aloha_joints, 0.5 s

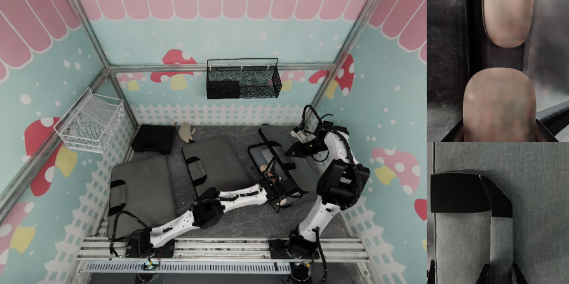R joints -21 111 99 -75 -37 -31, 389 -339 168, 25 55 -80, 27 -83 -49, 18. L joints -72 152 139 -47 -15 -89, 233 -275 47, 40 -38 -84, 27 -82 50, 58. Camera -124 34 883, 63 1 -77, 1 -100 0
[-1.265, 2.652, 2.424, -0.816, -0.253, -1.552, 0.63, -0.370, 1.942, 1.733, -1.311, -0.645, -0.543, 0.20]

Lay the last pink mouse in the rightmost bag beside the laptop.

[-1.261, 2.714, 2.523, -0.829, -0.245, -1.553, 0.59, -0.370, 1.942, 1.733, -1.311, -0.646, -0.544, 0.00]
